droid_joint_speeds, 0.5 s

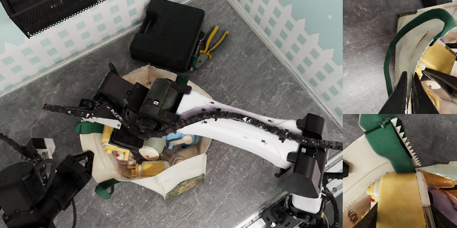R joints 35 117 110 -57 -6 -10, 388 -2 176, 27 34 -90, 73 -68 -4, 61. L joints -20 87 61 -17 27 -42, 370 94 186, 47 -63 -62, -1 -71 71, 5. Camera 160 1 820, 29 -18 -94, -53 -85 0

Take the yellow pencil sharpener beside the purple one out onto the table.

[0.00, 0.09, 0.47, -0.38, 0.00, 0.00, 0.42, 0.00, 0.00, 0.00, 0.00, 0.00, 0.00, 1.00]
